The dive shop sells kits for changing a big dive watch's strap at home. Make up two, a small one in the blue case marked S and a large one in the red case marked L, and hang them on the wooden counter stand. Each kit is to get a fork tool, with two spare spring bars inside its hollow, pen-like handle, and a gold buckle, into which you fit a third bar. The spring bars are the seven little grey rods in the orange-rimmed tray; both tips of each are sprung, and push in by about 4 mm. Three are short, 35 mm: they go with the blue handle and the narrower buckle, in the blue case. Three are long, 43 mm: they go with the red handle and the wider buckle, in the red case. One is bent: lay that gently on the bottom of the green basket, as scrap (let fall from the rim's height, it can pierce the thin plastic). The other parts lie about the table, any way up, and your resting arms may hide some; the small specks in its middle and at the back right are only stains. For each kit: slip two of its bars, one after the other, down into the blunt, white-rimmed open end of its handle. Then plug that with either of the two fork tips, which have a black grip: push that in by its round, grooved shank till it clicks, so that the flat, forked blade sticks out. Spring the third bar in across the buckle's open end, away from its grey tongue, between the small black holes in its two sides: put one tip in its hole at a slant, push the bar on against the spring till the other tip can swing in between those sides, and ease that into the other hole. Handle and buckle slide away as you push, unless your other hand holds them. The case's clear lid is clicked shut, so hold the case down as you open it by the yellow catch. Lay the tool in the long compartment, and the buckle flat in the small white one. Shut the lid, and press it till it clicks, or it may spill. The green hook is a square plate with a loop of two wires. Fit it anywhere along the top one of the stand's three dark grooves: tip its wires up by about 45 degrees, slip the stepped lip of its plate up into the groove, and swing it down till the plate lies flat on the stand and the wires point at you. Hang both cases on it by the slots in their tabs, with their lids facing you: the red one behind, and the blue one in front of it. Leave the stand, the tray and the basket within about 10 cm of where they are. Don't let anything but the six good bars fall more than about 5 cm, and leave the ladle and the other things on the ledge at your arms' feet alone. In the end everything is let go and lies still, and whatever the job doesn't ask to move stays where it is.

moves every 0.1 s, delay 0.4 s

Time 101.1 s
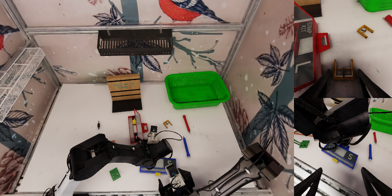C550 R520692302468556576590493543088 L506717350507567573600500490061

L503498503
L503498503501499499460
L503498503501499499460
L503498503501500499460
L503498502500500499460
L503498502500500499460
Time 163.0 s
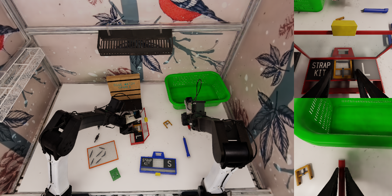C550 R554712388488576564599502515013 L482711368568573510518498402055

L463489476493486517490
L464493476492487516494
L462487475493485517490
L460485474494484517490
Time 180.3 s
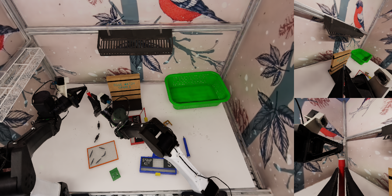C550 R425659387426459554558504582013 L425648387559504581578471444004

L502506501
R500498500 L501505501
R500498500 L501505501
R500498500 L501506501
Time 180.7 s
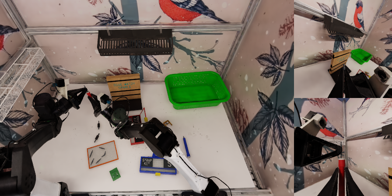C550 R425659387426459554558504582013 L425649386559502581578472444004

R500498500 L502506501
R500498500 L501506501
R500498500 L500505501
R500497500 L500504500
R500498500 L500503500
R500498500 L501502499
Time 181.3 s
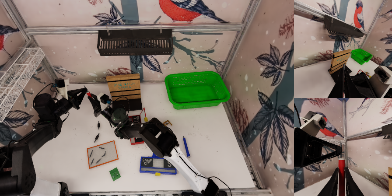C550 R425659387426459554558504582013 L424649386558502581578472444004

R500498500 L502501499
R500498500 L502500499
R500498500 L502500499
R500498500 L502500499
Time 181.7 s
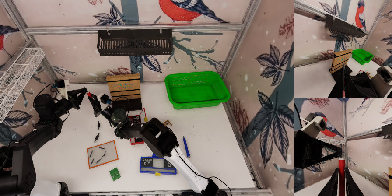C550 R425659387426459554558504582013 L424650387557503582579471446004

R500498499 L502499499
R500498500 L502499499
R500498500 L502499499
R500498500 L501498499
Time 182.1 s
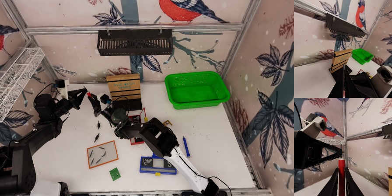C550 R425659387426459554558504582013 L424650387557503582579471446004

R500498499 L501498499
L501498499
L501498499
L501498499
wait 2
L501498500501500500514
L501498500501500500508
L500498500501500500506
L498498501
L498498501
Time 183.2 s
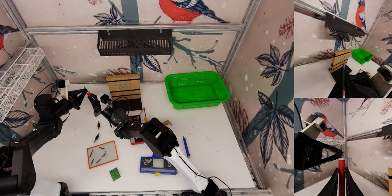C550 R425659387426459554558504582013 L424651386557504582579471446005

L498498501
L498498501
L498498501
L493493487501501500500
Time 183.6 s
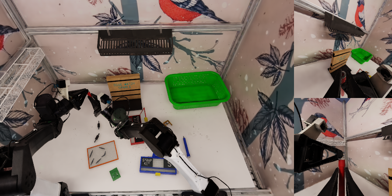C550 R425658387427459554558504582013 L425651386558504581578471445012

L489488474501502500500
L492487473501503500500
R502499503499499496490 L491490470497501506500
R504497505497499492490 L493499470491500510500
R503497505497499490490 L491515467483497514500
R504495504497499490490 L490524467479495515500
